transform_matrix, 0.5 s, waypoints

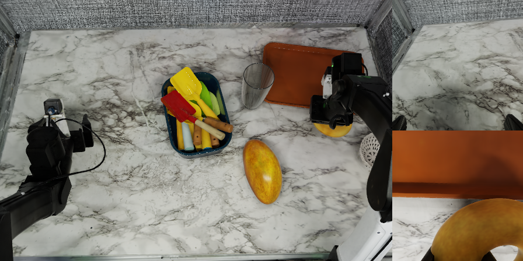R 406 -347 50, 22 -4 -98, -15 -99 0, 34. L 390 328 105, 90 15 -42, 10 -99 -12, 91. Camera 8 7 881, 41 -1 -91, -3 -100 0
right matrix: 0.964 -0.154 0.219 0.406 -0.150 -0.988 -0.037 -0.347 0.222 0.003 -0.975 0.050; gripper: 0.034
left matrix: 0.432 0.102 0.896 0.390 -0.069 -0.987 0.146 0.328 0.899 -0.124 -0.420 0.105; gripper: 0.091

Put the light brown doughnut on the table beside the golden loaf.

right matrix: 0.955 -0.071 0.288 0.313 -0.069 -0.997 -0.018 -0.295 0.288 -0.003 -0.958 0.042; gripper: 0.012
left matrix: 0.432 0.102 0.896 0.390 -0.069 -0.987 0.146 0.328 0.899 -0.124 -0.419 0.105
